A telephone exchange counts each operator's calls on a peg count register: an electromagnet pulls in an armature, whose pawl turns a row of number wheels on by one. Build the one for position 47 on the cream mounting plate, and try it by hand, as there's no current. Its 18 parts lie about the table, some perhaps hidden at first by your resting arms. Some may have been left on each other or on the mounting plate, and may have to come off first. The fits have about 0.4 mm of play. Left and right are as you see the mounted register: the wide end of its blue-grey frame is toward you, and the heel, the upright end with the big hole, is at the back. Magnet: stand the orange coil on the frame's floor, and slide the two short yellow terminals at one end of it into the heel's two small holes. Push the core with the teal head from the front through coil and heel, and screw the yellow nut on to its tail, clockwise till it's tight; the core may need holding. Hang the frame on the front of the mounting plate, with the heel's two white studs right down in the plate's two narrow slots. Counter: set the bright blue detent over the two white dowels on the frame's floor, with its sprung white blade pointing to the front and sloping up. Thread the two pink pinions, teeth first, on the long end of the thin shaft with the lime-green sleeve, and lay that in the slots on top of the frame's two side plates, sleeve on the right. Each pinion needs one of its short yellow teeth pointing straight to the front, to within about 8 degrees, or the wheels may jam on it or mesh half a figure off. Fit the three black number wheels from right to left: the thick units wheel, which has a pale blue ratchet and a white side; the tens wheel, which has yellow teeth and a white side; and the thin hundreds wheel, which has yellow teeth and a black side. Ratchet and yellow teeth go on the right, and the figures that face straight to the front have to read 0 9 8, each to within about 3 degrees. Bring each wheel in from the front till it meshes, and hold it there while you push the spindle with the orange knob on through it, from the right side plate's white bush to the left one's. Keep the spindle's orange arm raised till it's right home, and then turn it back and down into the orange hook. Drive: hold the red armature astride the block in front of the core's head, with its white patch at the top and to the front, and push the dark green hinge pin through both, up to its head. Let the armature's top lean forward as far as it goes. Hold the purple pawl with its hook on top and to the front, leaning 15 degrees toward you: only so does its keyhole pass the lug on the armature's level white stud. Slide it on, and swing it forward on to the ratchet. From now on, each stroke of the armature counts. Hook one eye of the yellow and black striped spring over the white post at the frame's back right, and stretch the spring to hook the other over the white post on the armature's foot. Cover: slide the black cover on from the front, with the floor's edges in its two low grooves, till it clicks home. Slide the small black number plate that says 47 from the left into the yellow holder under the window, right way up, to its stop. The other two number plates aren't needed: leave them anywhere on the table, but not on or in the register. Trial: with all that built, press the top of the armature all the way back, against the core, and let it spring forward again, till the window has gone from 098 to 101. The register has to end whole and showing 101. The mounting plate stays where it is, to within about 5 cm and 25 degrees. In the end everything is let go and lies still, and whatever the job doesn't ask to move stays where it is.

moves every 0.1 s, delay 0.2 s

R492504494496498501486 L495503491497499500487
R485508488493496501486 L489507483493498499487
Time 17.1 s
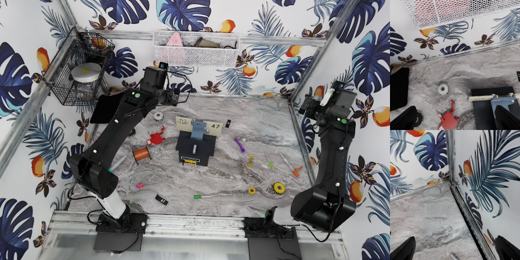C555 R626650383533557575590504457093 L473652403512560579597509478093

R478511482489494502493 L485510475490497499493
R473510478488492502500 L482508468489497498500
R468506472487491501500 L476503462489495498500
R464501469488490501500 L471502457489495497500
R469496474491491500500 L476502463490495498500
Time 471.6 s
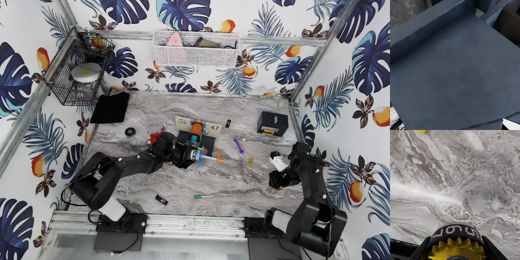C555 R593713328490599506597508523057 L508709360580551532515432572057

R479465511509498507490 L499498501507501499500
R480467511509498507490 L499498500506501499500
R483470511509498506490 L500498500504500499500
R486474510508499505490 L500499500503500499500
R488477509507499504490
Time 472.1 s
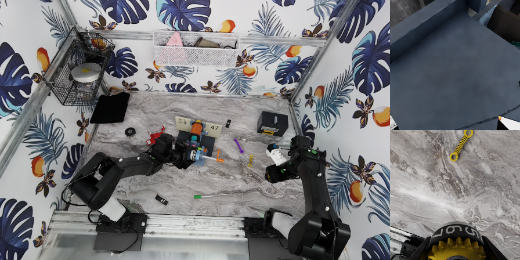C555 R586701332483597516595512529057 L507709360581548534514428568057

R490479510507499503490
R492482509507499503490 L500499500502500500500
R493484509507500503490
R494484509507500502490
R495485509506500502490
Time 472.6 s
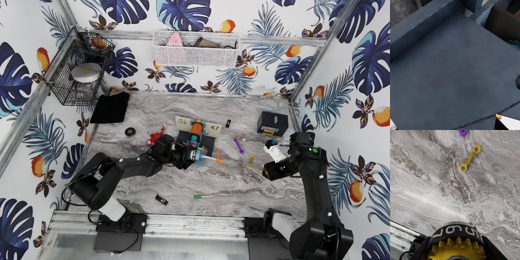C555 R582696333479596519594514532057 L507709360581547535514426566057

R497487510506500501490 L500499500502500499500
R500489509506501500490 L500499500503500499500
R500491509505501500490 L500499500504500499500
R500491509505501500490 L501499501504500499500
R500491509505501500490 L501499501504500499500
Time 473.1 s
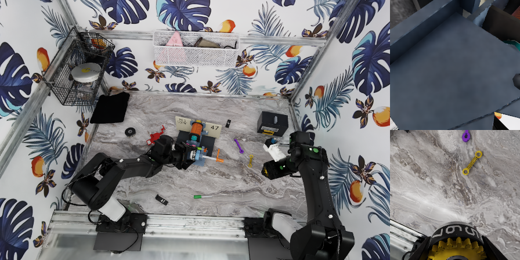C555 R581694334478595521593514534057 L507708360581545537513425564057

R501492508505501500490 L501499501504500499500
R501492508505501500490 L501499501504500499500
R501493507504501500490 L501499501504500499500
R500495506503501500490 L502499501504501499500
R500497504 L502499501504501498500
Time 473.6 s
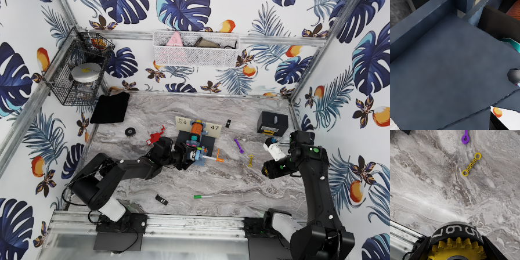C555 R581693335479595522593513533057 L507708360581543539513422561057

R500499502 L502499501504501498500
L502499501504501498500
L502499501504500499500
L501499502505500499500
L501499502505500499500
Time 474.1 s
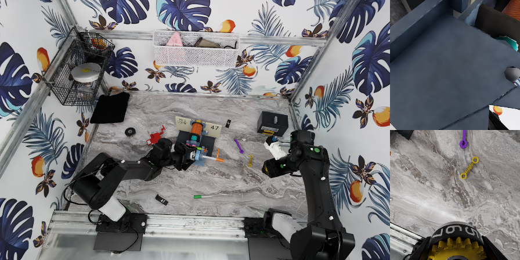C555 R581692335479595524594513533057 L507708360582541541512419558057

L502499502505500499500
L502499502504500499500
L502499502504500498500
L502499502504500498500
L502500501505500498500
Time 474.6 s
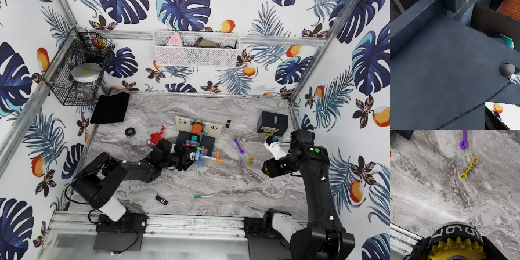C555 R581692336479595524594512533057 L507708360582538543511416554057

L502499501505501499500
L501499501504500499500
L500499501504500499500
L500499501504500499500
L501499501504500499500
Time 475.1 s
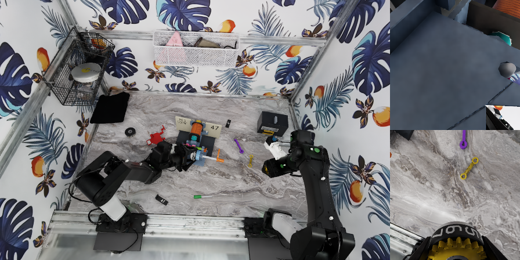C555 R581692336479595524594512533057 L508708360583535544510414550057

L501499500504500499500
L501500500504500499500
L501500500504500499500
hold
hold
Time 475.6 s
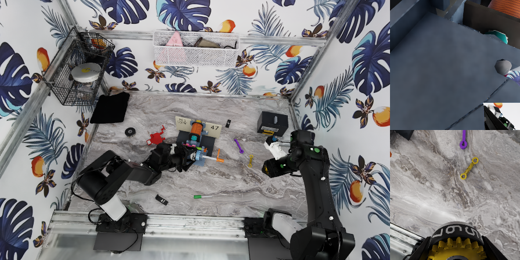C555 R581692336479595524594512533057 L508708360583532545509412546057

hold
hold
hold
hold
R499500502501500501490 L500501499499501500514
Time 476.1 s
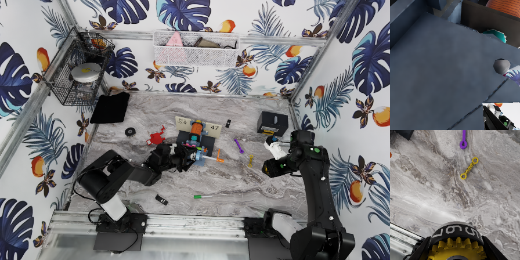C555 R581692336479595524594512533057 L508708360583531546508411544057

R498499504502501502490 L500501499499501500510
R485495510507498506490 L497501497498501501509
R472490516512496510490 L492503495497501502500
R472491514511496509490 L491503494497501502500
R468491515512495511490 L486502488496502502500
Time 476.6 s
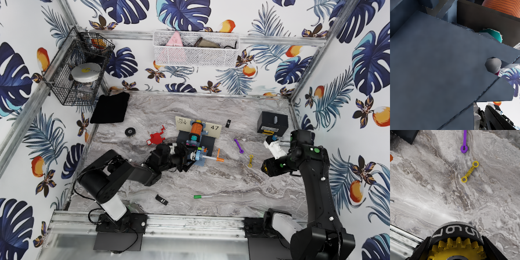C555 R578690338475592530592513536057 L508708360584530546508410543070

R465491516513494511490 L480503485495502503500
R472494513510495509490 L482504488495501503500
R470491515512495510490 L480495486497501502500
R467489518513495511490 L477489484498502502500
R472492515511496509490 L479491486498502502500
